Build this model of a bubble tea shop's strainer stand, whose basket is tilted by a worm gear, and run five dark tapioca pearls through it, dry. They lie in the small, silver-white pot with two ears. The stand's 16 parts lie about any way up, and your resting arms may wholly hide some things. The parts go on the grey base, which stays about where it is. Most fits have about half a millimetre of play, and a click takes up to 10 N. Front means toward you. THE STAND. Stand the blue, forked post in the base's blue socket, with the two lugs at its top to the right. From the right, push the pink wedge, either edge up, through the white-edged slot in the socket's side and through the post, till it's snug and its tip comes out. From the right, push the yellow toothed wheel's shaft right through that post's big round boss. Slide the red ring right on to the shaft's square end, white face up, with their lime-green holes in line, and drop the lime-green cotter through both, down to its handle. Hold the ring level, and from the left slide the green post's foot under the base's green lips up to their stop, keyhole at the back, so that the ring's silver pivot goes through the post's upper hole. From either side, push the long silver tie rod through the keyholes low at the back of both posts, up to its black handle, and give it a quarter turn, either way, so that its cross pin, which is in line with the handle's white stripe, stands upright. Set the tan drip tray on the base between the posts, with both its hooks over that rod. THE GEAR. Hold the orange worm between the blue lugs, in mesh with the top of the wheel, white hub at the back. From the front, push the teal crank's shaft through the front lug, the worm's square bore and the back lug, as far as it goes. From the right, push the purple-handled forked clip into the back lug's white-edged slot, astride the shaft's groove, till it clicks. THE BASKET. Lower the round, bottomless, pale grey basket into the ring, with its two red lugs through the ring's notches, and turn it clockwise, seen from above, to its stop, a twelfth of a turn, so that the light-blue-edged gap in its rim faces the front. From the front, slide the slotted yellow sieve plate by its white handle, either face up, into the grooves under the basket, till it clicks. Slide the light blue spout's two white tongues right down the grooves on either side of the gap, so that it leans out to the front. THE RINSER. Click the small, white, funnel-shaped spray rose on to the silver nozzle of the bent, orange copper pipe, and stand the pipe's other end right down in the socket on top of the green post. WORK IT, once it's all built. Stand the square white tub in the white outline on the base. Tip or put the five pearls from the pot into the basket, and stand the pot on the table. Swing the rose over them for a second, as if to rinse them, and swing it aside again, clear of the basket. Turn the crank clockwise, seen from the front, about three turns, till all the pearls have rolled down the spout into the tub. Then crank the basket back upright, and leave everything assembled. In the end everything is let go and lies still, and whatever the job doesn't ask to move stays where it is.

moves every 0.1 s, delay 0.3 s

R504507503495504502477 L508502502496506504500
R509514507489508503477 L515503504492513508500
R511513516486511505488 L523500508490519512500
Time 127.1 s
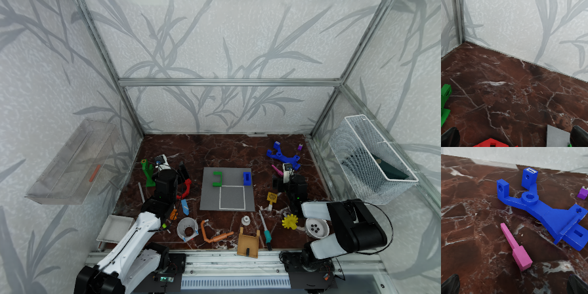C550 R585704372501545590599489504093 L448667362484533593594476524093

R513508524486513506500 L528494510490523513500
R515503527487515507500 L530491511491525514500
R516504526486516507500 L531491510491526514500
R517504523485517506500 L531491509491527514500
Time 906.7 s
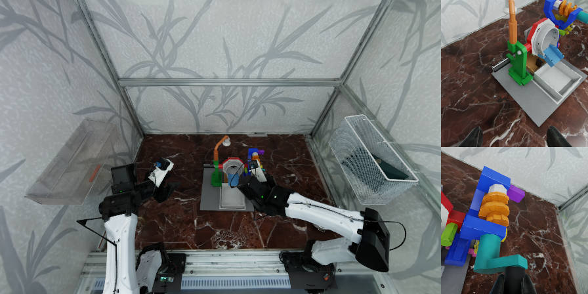C550 R551669352525543587587450499015 L458653337555554563575500434054

R487523501501502501490
R486520500500502501490
R487514499
R488508500
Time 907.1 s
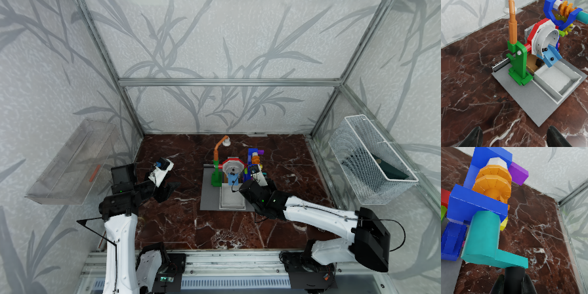C550 R553678352527543586586448499015 L458653337555554563575500434054

R489505500
R489504500500501500490
R489503500
R489502500
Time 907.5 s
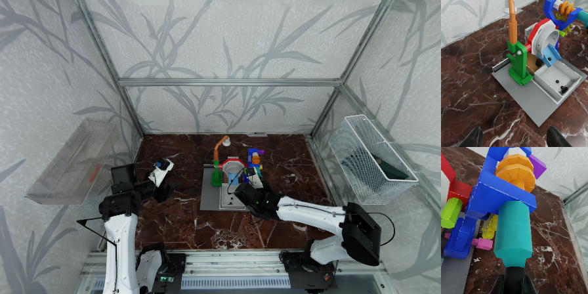C550 R550682352527543586586449499015 L458653337555554563575500434054

R489502500
R492501500
R495501500
R497501500
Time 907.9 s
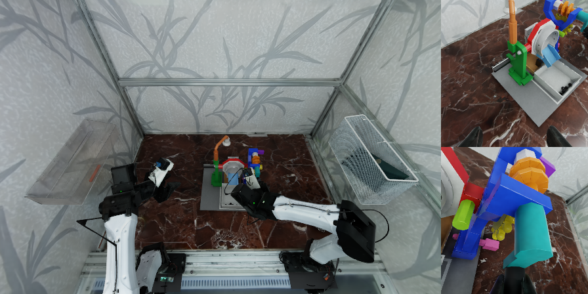C550 R547683352527543586586449499015 L458653337555554563575500434054

R497501500
R497501500
R497501500
R498501500
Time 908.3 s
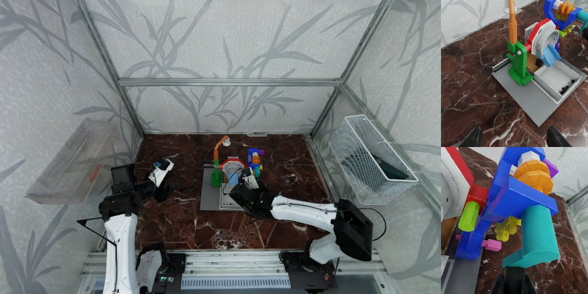C550 R546683352527543586586449499015 L458653337555554563575500434054

hold
hold
hold
hold
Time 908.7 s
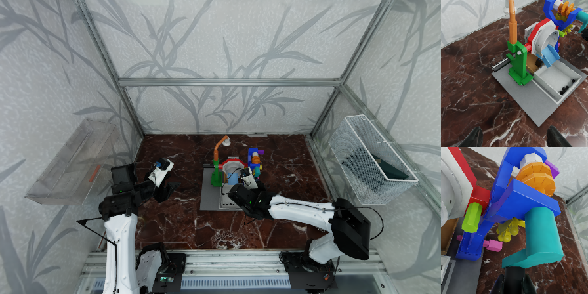C550 R545683352527543586586449498015 L458653337555554563575500434054

hold
R510499499498498499490
R519498498497497498490
R526490496496497497490
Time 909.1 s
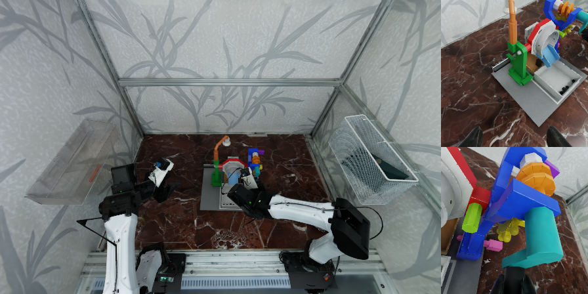C550 R545683352528543586586449498015 L458653337555554563575500434054

R530483495496498496490
R522475495498500496490
R515469494500501497490
R502468496
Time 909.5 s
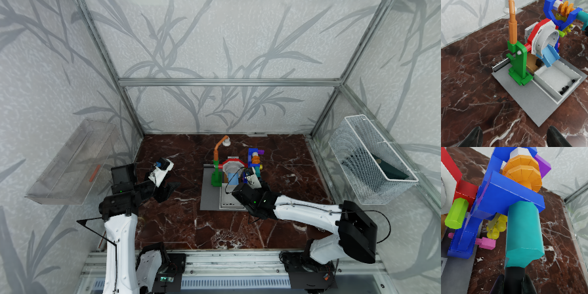C550 R550682352528544585586448499015 L458653337555554563575500434054

R495466497501501499490
R482470499503500502490
R473478499503500503490
R468493501503500504490
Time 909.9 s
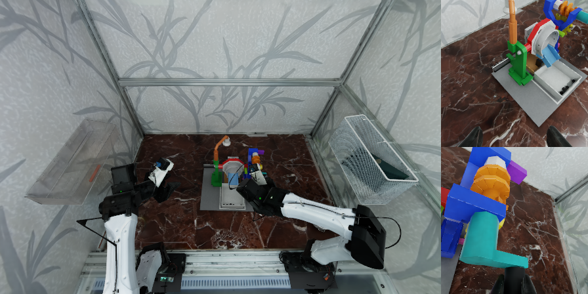C550 R554676352531544584584446498015 L458653337555554563575500434054

R465501503504500506490
R469513504504500507490
R474520504503500506490
R485522504503500506490
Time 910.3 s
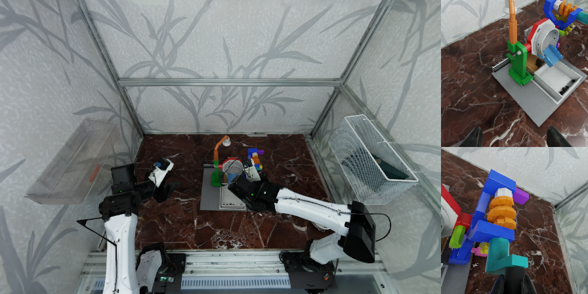C550 R545668352529543585585447498015 L458653337555554563575500434054

R491522504502499505490
R501522503503498505490
R507523503502497504490
R516517502501497503490
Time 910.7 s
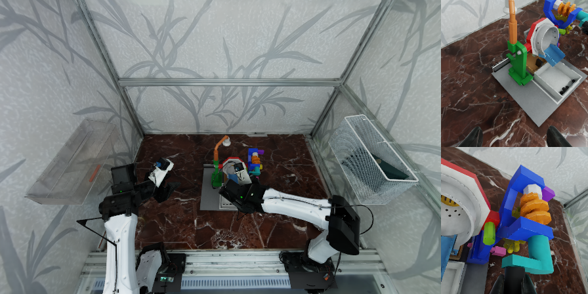C550 R538675353528544585585448499015 L458653337555554563575500434054

R520508501500496503490
R524500499498496502490
R530496496497497498490
R527485496497498498490
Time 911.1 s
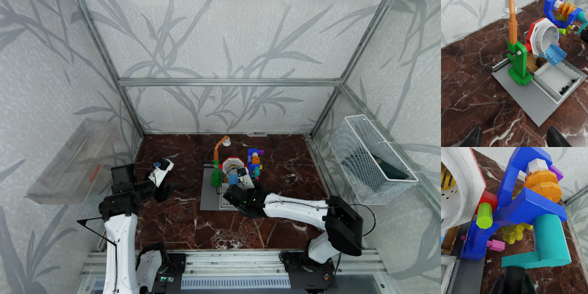C550 R543683352529543585585447498015 L458653337555554563575500434054

R524476495498499498490
R514471496500500498490
R507467496501501498490
R495467497
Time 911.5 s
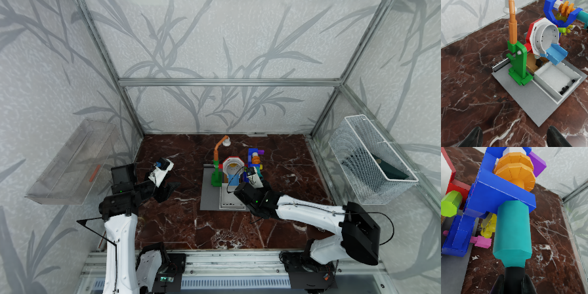C550 R551681352529545585585447499015 L458653337555554563575500434054

R487468498502501500490
R478477499503500502490
R477488500503500502490
R480495500502500502490
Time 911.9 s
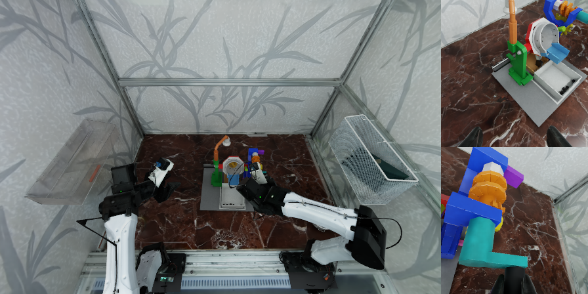C550 R553672352531544584584446498015 L458653337555554563575500434054

R482500501502500504490
R483502502502500505490
R485504502502500505490
R486505502503500505490
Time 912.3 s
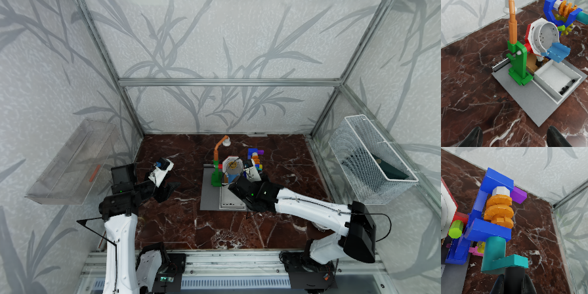C550 R546667352530543585584446497015 L458653337555554563575500434054

R487505503503500505490
R489503503503500505490
R489502504503501505490
R491501503503501505490
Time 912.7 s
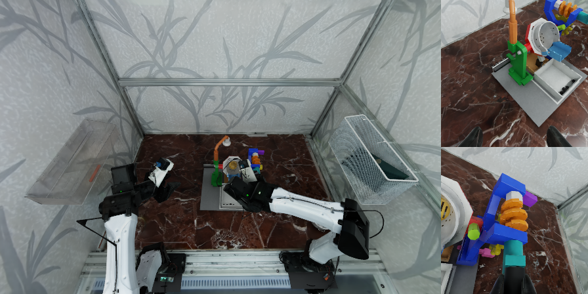C550 R542669352529543586585448498015 L458653337555554563575500434054

R494498503503501504490
R497495503503501504490
R497494503504501504490
R497494503504501504490
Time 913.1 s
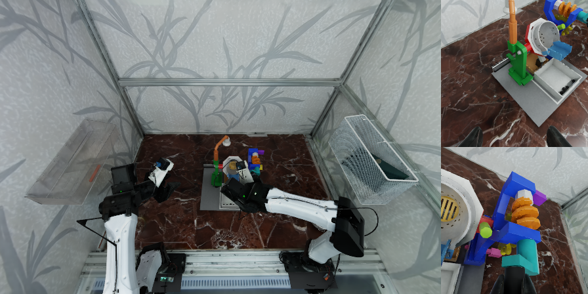C550 R539671352528544585586449498015 L458653337555554563575500434054

R497494502503501504490
R498494503503501503490
R498494503503501503490
R498494502503500503490
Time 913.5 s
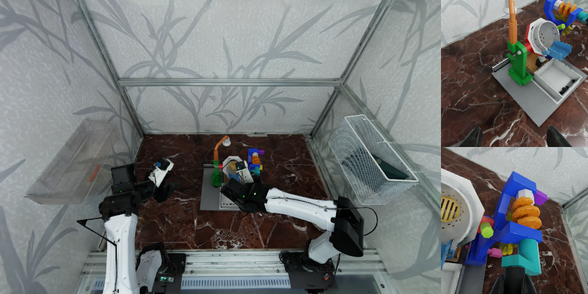C550 R539671352528544585586449498015 L458653337555554563575500434054

R498494502503500503490
R498494502503500502490
R499494502503501502490
R500494502503501501490
R500495502
